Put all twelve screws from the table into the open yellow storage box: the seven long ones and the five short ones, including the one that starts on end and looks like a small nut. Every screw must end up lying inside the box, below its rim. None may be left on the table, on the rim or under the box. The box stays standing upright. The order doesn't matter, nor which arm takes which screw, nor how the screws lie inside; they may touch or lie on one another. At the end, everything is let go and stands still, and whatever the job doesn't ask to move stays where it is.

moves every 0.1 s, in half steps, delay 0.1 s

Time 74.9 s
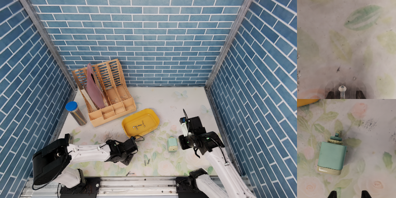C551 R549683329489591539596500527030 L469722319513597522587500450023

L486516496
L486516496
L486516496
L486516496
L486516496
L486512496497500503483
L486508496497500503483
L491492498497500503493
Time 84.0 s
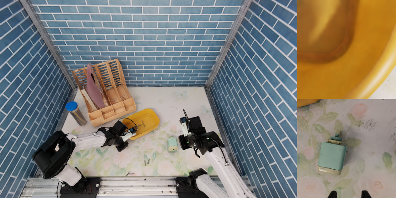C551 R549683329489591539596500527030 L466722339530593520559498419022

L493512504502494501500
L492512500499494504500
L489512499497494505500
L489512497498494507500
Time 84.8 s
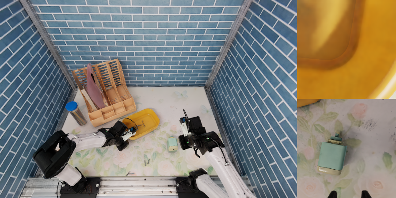C551 R549683329489591539596500527030 L466722341531592523560500420007

L475446484495498505500
L469414478
L478372488
L490346501
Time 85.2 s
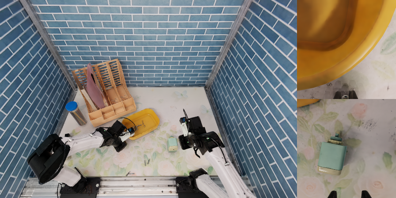C551 R549683329489591539596500527030 L463716337528594520560498420007

L495384504
L488438495
L480482487495498505500
L483490492
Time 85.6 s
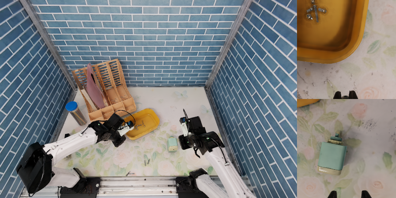C551 R549683329489591540596500527030 L464701338530593522560499420007

L492486500
L495484504
L498482507
L498484509505498496500
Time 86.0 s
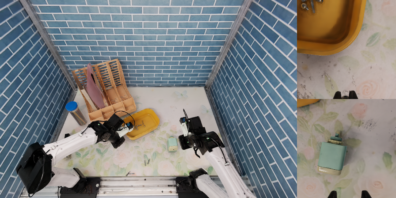C551 R549683329489591540596500527030 L462701336528594519560498420007

L500486508
L502490508
L504494505
L504496505
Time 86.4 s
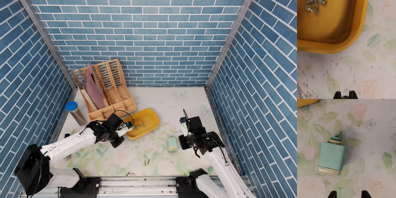C551 R549683329489591540596500527030 L462700337529594521561499421007

L503498503
L503498503
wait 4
L519494524499508502500
L538488545497516503500
L535492542497514503500
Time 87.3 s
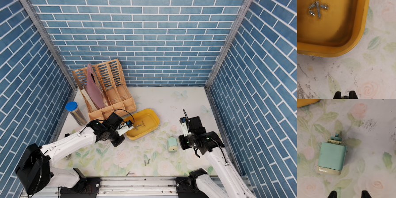C551 R549683329489591540596500527030 L464698340529593522560500420007

L534510538493516506500
L534522534490518507500
L546526545488518508500
L547538549490520507500
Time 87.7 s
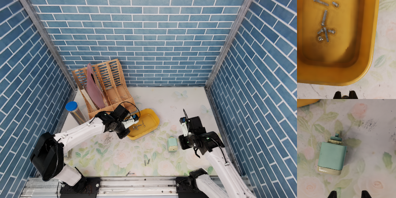C551 R549683329489591540596500527030 L471697350529594521555502416007

L544548544490520507500
L540556539490520507500
L537568535488520508500
L535576530490520507500
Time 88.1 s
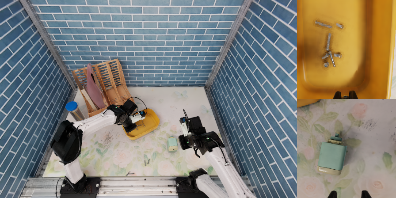C551 R549683329489591540596500527030 L479703360527595517548502412007

L533580528489520505500
L527580522489522505500
L526576520491524505500
L517556508493520504500
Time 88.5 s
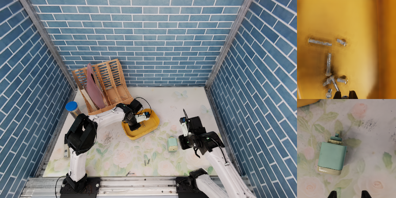C551 R549683329489591540596500527030 L483714366524596511540501408007

L510540497494514502500
L502494485494514500515
L503458481494516500515
L499420459494520500511
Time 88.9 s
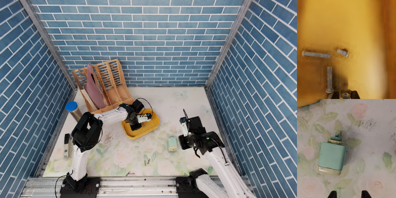C551 R549683329489591540596500527030 L485717367523597510534502406016

L494392435494522500500
L487398410491522498500
L488416397491520498500
L489446387490520501500
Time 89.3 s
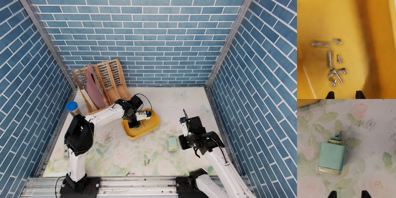C551 R549683329489591540596500527030 L484702363525596511527504404022

L484484376485518504500
L480502377485518506500
L480508379487516506500
L486506413488512503500
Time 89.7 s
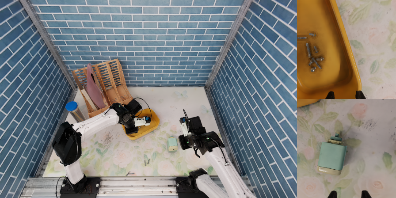C551 R549683329489591540596500527030 L482696348525596507518503402022

L489510416490510503500
L488520412492510500500
L482528393490510503500
L491520417492508500500
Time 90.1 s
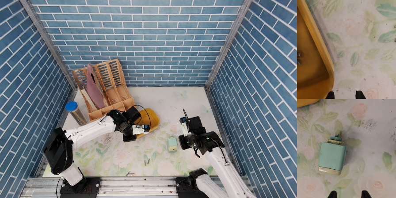C551 R549683329489591540596500527030 L480696336524597504512501401022

L494518427496506499500
L493528425496506499500
L486540406494508502500
L490530428494508502500
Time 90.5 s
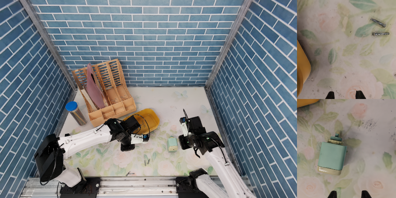C551 R549683329489591540596500527030 L479699324525597502506501400022

L490532436496506501500
L492538434498504501500
L486550415496508501500
L489538432496506501500
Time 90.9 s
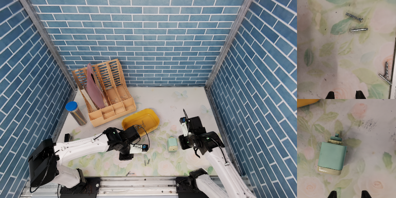C551 R549683329489591540596500527030 L478703314525597500501500400022

L494536448498504501500
L496536455498502501500
L492542450499504502500
L489538453497506503500
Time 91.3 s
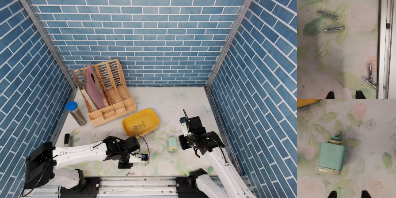C551 R549683329489591540596500527030 L478708305525597499496500400022

L492532465498506501500
L492528473
L492528473499506502500
L493526475499506502500
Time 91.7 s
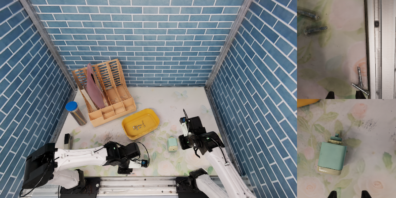C551 R549683329489591540596500527030 L478712301526597498492500400022

L491526476499506502500
L488530479497506505500
L488532479497506505500
L489530482497504505500
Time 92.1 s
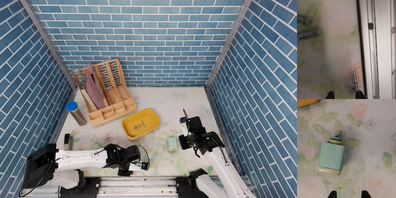C551 R549683329489591540596500527030 L479713299527596498490501401022

L487528483496504507500
L483526484496504509500
L483522484496502509500
L484520486496502507500
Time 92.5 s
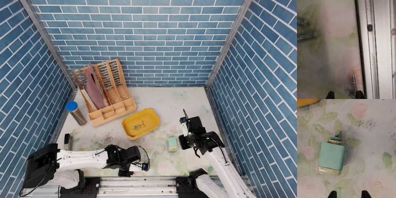C551 R549683329489591540596500527030 L479714299528596498489501401022

L482520486496502507500
L482520488496502507500
L489514491497502505500
L496506493
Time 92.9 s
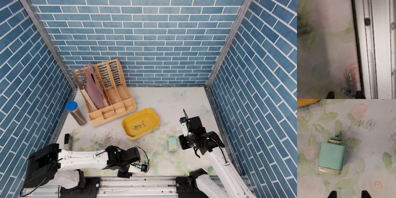C551 R549683329489591540596500527030 L478716297525597497488500401022

hold
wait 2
L503508497498504501500
L505518495500508500500
L507524494500508500500
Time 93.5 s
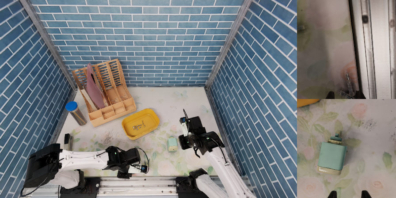C551 R549683329489591540596500527030 L477718297524597496487499401022

L507522494499506498500
L510516499
L511514501
L508514500
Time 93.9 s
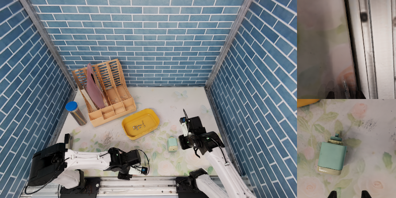C551 R549683329489591540596500527030 L478721296524597496486499401022

L504514499
L501512498
L499512498
L497512497
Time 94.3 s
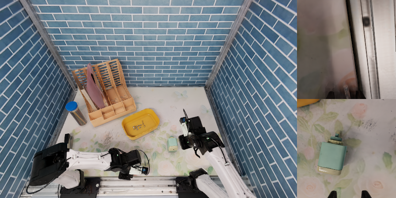C551 R549683329489591540596500527030 L479722296525597496486500401022

L495512497
L495512497499502502483
L495512497499502502483
L493494498499502504493
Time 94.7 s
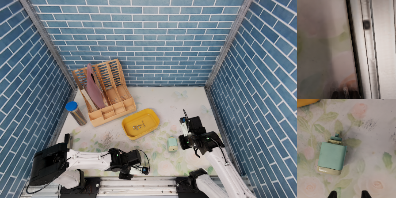C551 R549683329489591540596500527030 L479722297527596496486500401009

L493476498498504507500
L494444500498502507500
L499410504
L505374519
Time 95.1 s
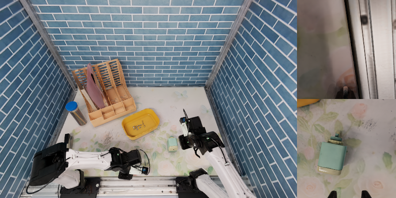C551 R549683329489591540596500527030 L479719296523597495485499401004

L502358529
L489400522
L477450508498502507500
L471490494496504509500
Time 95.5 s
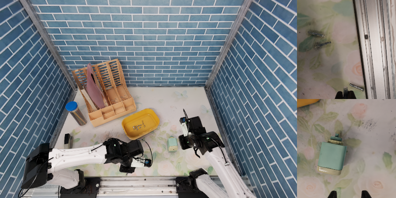C551 R549683329489591540596500527030 L483701300528596497485501401004

L478494496496502507500
L489492499
L492490500
L497490503
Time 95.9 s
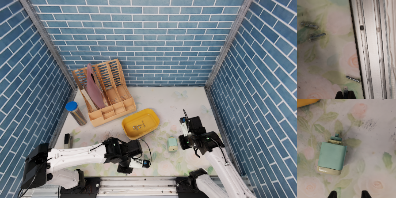C551 R549683329489591540596500527030 L480701299523597495484499401004

L501490504
L505490503
L507492502
L507494502
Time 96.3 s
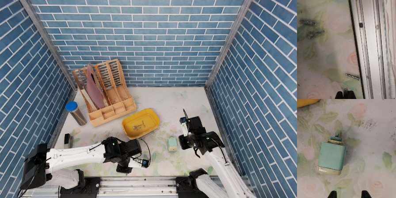C551 R549683329489591540596500527030 L479700299523597494484498401004

L505496503
hold
hold
L507494531501494498500
L509488560501488498500
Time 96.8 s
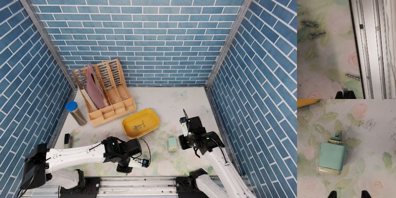C551 R549683329489591540596500527030 L479700300524597495484498401004

L509492556502490499500
L508498558499492504500
L504504559498494507500
L505500576496492507500
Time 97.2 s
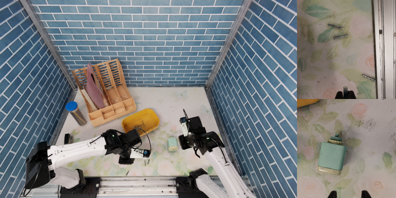C551 R549683329489591540596500527030 L481696310527596498491500400004

L505502584497490505500
L506504579495492505500
L505508576495494505500
L505510576495494505500
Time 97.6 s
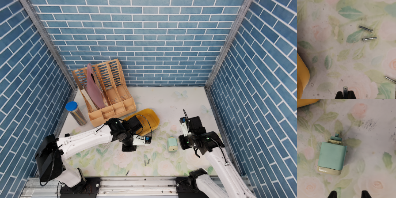C551 R549683329489591540596500527030 L483694325527596501499501400004

L505514577495492505500
L507518577495492505500
L507526577493492506500
L507532575493492506500
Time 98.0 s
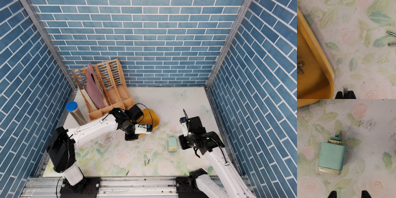C551 R549683329489591540596500527030 L485693340527596503506501400004

L507536575493492506500
L506546571493490506500
L507556569495490504500
L506564565495490504500
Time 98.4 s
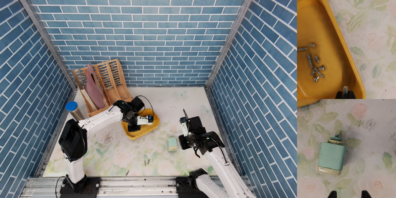C551 R549683329489591540596500527030 L486696354526596504512501401004

L508578558495490504500
L511586553496488501500
L511592547498488501500
L510594537498486501500
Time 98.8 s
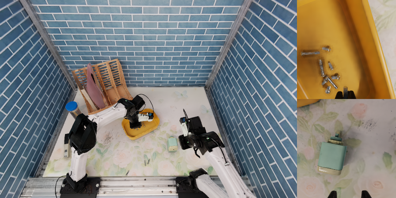C551 R549683329489591540596500527030 L487706363525597503517499401004

L508594527498482501500
L504576515498484501500
L497562505497488503500
L495518495497484503519
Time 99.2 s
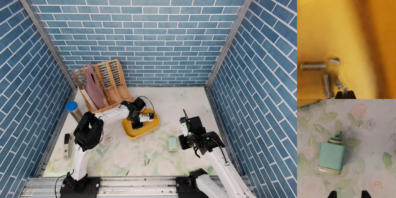C551 R549683329489591540596500527030 L489715367526596505522499403004

L491482490497480505519
L485446469495474505511
L482412451497472505500
L477398425501472504500
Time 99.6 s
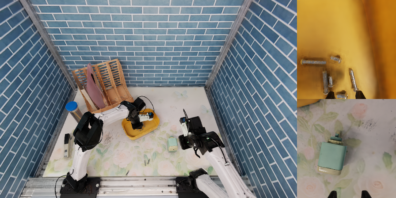C551 R549683329489591540596500527030 L487712366525597506530498405022

L474408401499472504500
L468452386494474508500
L465488391493474510500
L465510406493474512500
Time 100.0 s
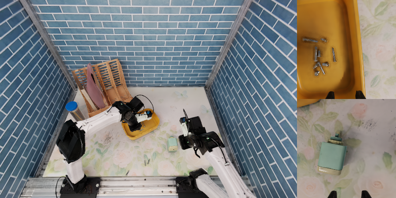C551 R549683329489591540596500527030 L486695353528595511540499408022

L467518412494474510500
L470516415498474507500
L471516419500476506500
L476520422503476503500
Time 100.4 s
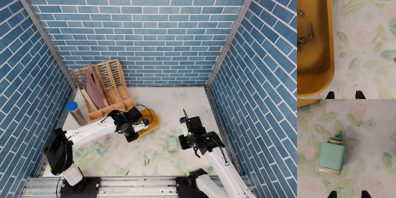C551 R549683329489591540596500527030 L481695337523597510548497412022

L479526425503476503500
L477530427503476503500
L480534429503474503500
L480538429505474503500
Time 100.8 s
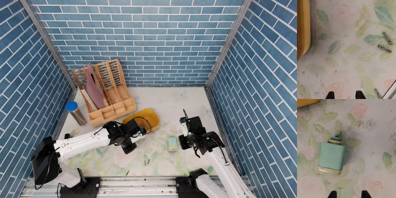C551 R549683329489591540596500527030 L478697323522597510554497416022

L479540433505474503500
L480544435505472503500
L480546437505470503500
L479548439505472503500
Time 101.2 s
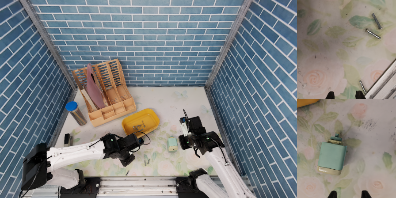C551 R549683329489591540596500527030 L476702310521597512560497420022

L481548447507472502500
L483546461507472502500
L486542473508474500500
L489536482508476500500
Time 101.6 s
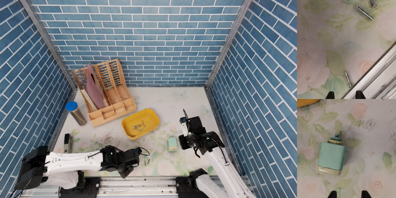C551 R549683329489591540596500527030 L474708300519597513566497425022

L489532489508478500500
L492528492509478502500
L488530495507480502500
L487530497507482504500
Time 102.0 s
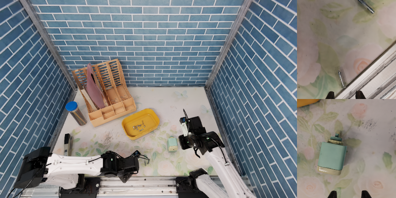C551 R549683329489591540596500527030 L474711296519597514572496430022

L483534499508484506500
L485534500508486508500
L485536500507486509500
L485532504507488509500
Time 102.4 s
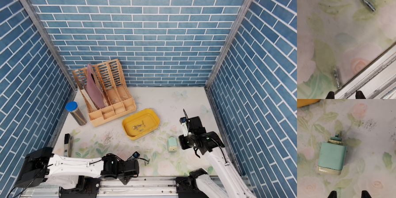C551 R549683329489591540596500527030 L474713295519597515575496435022

L483528507508492506500
L481522507508494506500
L481522507508496508500
L483518507508496508500
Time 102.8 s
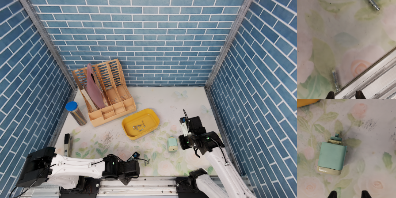C551 R549683329489591540596500527030 L474714294519597516577495437022

L483518507508496508500
L485516504506498507500
L489512505504498505500
L495506504
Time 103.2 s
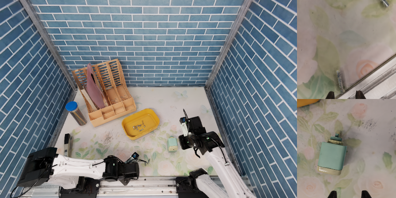C551 R549683329489591540596500527030 L472716295516597518578499438022

hold
hold
hold
hold
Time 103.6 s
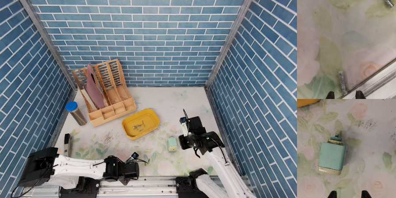C551 R549683329489591540596500527030 L472717295515597519578500438022

L497510503500504500500
L496518507500508500500
L498522507500508500500
L504520507500508500500
L510514506
